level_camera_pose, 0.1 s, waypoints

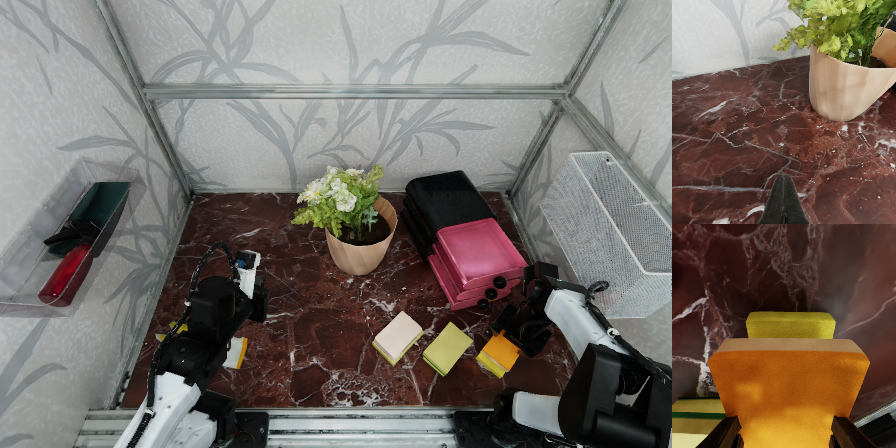R 417 820 312, 0 100 1, 70 1 -71, 54. L -168 675 394, 27 43 86, 95 -1 -30, 0. Camera 882, 0 77 64, 100 0 0
R604705328500600501570501429054 L458669349527543586595499470000

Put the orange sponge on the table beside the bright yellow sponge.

R605710328499600500569501427050 L458669349527543586595500470000
